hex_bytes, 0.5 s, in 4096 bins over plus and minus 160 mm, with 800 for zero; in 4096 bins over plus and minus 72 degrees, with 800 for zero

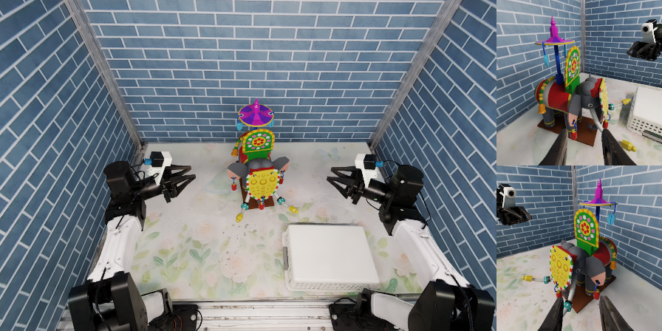R 265 581 450, -87 5 50, 50 0 87, 34. L -168 578 449, 87 5 49, 49 1 -87, 34. Camera 882, 1 77 64, 100 -1 0

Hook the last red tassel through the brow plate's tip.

done
